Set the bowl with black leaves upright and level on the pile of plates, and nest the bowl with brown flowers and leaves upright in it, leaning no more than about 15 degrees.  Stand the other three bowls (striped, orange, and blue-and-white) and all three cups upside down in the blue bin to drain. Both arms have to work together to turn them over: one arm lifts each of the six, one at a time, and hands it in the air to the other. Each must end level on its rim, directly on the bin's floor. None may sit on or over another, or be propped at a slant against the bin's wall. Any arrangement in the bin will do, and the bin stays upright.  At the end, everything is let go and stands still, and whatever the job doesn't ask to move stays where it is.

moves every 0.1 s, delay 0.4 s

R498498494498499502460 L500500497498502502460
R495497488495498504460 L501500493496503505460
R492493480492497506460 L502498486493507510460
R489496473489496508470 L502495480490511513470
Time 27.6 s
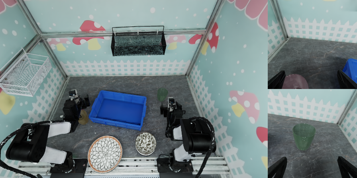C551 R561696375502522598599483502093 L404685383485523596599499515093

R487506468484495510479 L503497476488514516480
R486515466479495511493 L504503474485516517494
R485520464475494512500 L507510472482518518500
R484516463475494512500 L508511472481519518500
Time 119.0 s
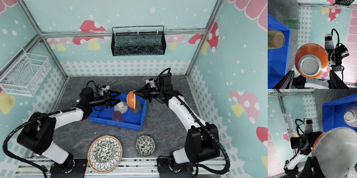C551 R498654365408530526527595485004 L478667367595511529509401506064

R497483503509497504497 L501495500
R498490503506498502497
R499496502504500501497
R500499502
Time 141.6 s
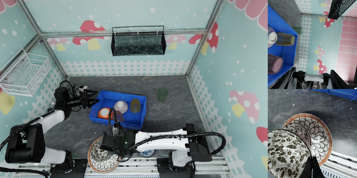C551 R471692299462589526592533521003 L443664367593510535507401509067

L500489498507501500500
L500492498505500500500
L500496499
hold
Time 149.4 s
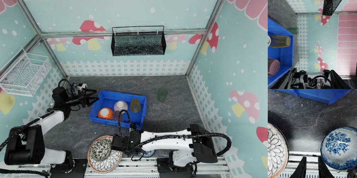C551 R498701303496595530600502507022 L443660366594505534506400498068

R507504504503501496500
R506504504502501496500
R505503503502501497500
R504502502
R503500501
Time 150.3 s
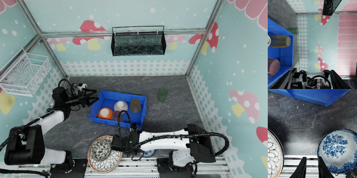C551 R500702304500595532600498506022 L443660366594505534506400498068

R504504498498500497500
R507509496497501494500
R509515496496501491500
R509518496495501490500
R508517496495501491500
R506514496495501492500
R505512496495501494500
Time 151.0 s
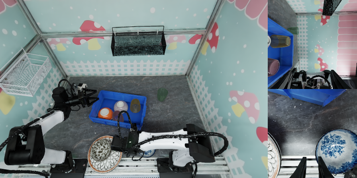C551 R501704304503595532600495506022 L443660366594505534506400498068

R504511496496501494500
R503509496496501495500
R503509495496501495500
R502509496496501495500
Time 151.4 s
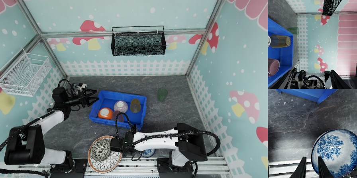C551 R504708304513594530599485505022 L443660366594505534506400498068

R501507496496501497500
R500504496496501498494
R499501496496501500494
R498501496497501500500
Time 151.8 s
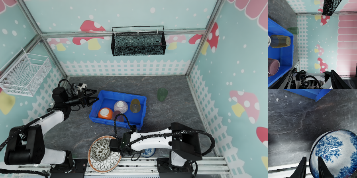C551 R505711304518594529598480504022 L443660366594505534506400498068

R498501495497501500500
R498501495497501500500
R498500496497500500500
R498499497498500500493
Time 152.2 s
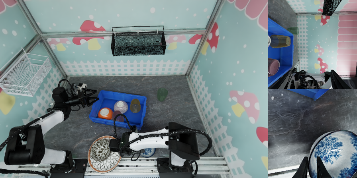C551 R506713305521593529597477504017 L443660366594505534506400498068

R499499498498500500493
hold
hold
hold
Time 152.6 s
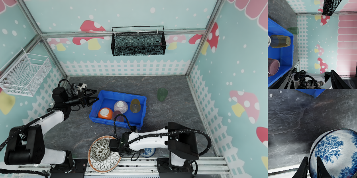C551 R506713304521594527597477503015 L443660366594505534506400498068

hold
R500499501500500500490
R500499501500500500490
hold
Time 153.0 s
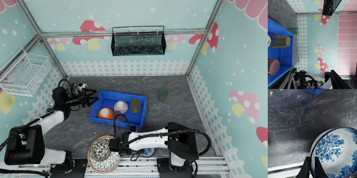C551 R505713303521594526597477503010 L443660366594505534506400498068

hold
hold
hold
hold
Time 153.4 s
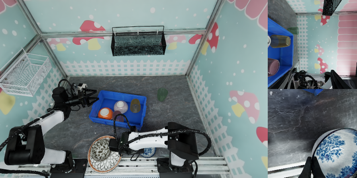C551 R505713303521594525597477503004 L443660366594505534506400498068

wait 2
R501494500502499504497
R501488500502499507497
R503474500504499516497
R505464500505499522497
R508458501504500526497
R508457504503501526497
R509460507500502524497
R509462508497502523497
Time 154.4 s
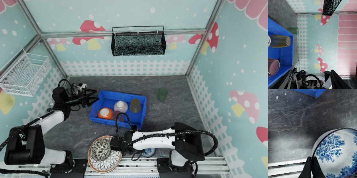C551 R505708303512596527599487503004 L443660366594505534506400498068

R504475505497500517497
R500473508496499518497
R495468511495499520497
R492469512496499520497
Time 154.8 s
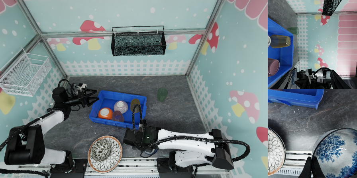C551 R508693305487595530599514499004 L443660366594505534506400498068

R486462515497498523497
R484460517496496525497
R484464518497497523497
R480462521499495525497 L503501500
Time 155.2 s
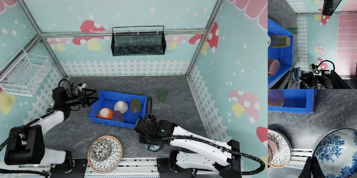C551 R513686309476594526596527491004 L443660366594505534506400498068

R476462523499493526497 L506501500
R477463524500494525497 L506501501
R474460528503493527497 L514501501
R473458530505492529497 L520502502
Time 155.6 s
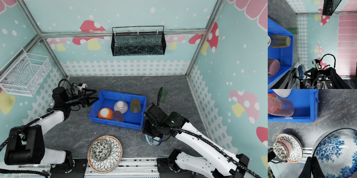C551 R514678315464590522590540483004 L443660366594505534506400498068

R473459531507493528497 L521502503
R472458537509493529497 L524503504
R471457540511493531497 L526504506499496500500
R472458538511493530497 L525504506498496500500
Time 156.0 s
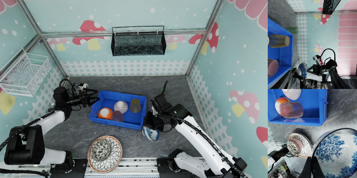C551 R513671323448584516580554476004 L447659365595505532506400498068

R472457541514494530497 L526504507498496500500
R471455543515493531497 L527503508499495500500
R474457539516494529497 L525502508500496499500
R475457543517494530497 L527502508500496499500
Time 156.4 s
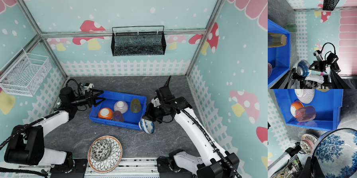C551 R510667332436575515570566473004 L455659365595505531506400498068

R476456542518494531497 L527501509501496499500
R478460537516493528497 L524499509501496499500
R480464532516493526497 L520498508501497499500
R482465526516492524497 L516499508501498500500
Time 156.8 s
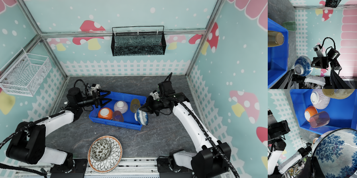C551 R506663343423561518556578474004 L465660364595506530507400499068

R484466522516493522497 L515500507
R486467519516493520497 L514501506
R488468514516493517497 L511502505500499500500
R489468511515492515497 L508502505
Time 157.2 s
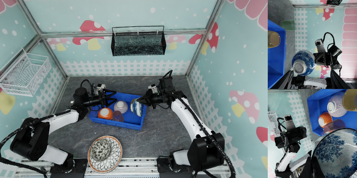C551 R502659356413543523539590479004 L473661365595506530506400500068

R491469508515492513497 L506501504
R492470507514493512497 L505501503501499500500
R492470506515493512497 L505501503
R492470505515493512497 L506501504500500500500
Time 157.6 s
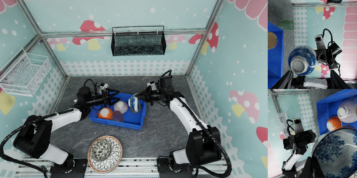C551 R500657361409534525530594482004 L477661366595506529507400499068

R493473503514493511497 L505502503
R494476500513493509497 L504502503
R495477497512493507497 L502503502
R495478496512493507497 L502503502
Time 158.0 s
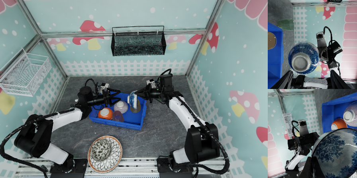C551 R499655365407528525525596485004 L478660366596506529507400499068

R495478496512493506497 L502503502
R495479496512494506497 L502503503
R496481496511494505497 L502502502
R497483498510496504497 L501500502
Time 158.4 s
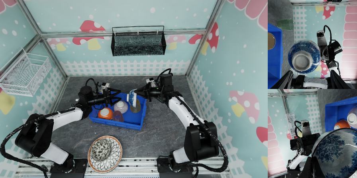C551 R499654367406524526522597486004 L479660366596506528507400499068

R498486499509497503497 L500498501
R499489500507499502497 L500497501
R499492501505500501497 L500498500
R500495501503500500497
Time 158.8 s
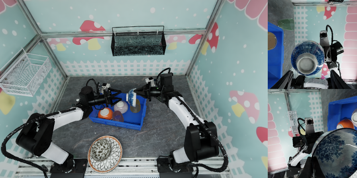C551 R498652366405521523519598490004 L479661366596507528507400500068

R500497500
R500497500
R500498500
R500498500
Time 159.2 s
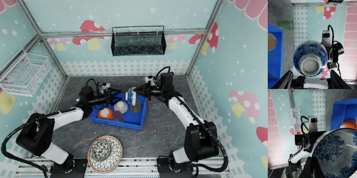C551 R498649366404517521517599496004 L479661367596506529507400499068

R500498500
R500498500
R500498500
R500498500
R500498500
R500498501
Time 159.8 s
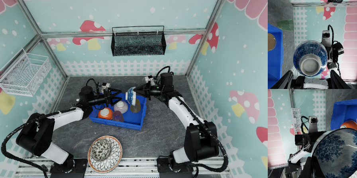C551 R498649366404517521517599497004 L479661367596506529507400499068

R501498501
R500498501
hold
hold
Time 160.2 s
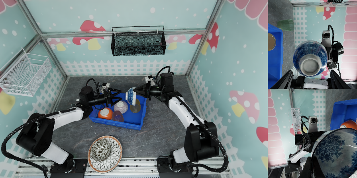C551 R498649365404517521517599497004 L479661367596506529507400499068

hold
hold
L503501499500502500500
L506501498500503501500
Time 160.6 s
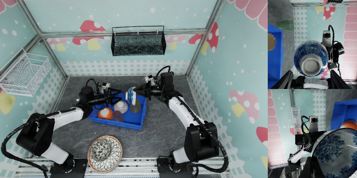C551 R498649365404517521517599497004 L479661367596506529507400499068

L511502498500505501500
L514502499500506502500
L515503499500506502500
L513503499500505502500
L511504498499505502500
L508505499499504502500
L508505499499504502500
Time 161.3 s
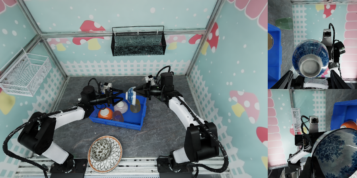C551 R498649366404517522517599497004 L482661366596506526507400499068

L509505499499504501500
L510504499499504501500
L507504499500504501500
L504501500500503501500
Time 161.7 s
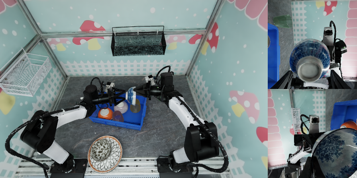C551 R498649366404517522517599497004 L485661366597507524507400498068

L502501500500502501484
L502501500500502501484
L502502500500502501491
L502502500
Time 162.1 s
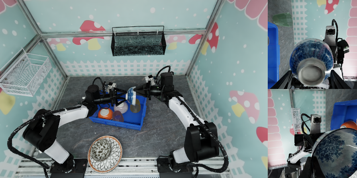C551 R498649366404517522517599497004 L488662366597507522508400499068

L501502500
L501503499
L500502499499501501479
L500502500500501500479
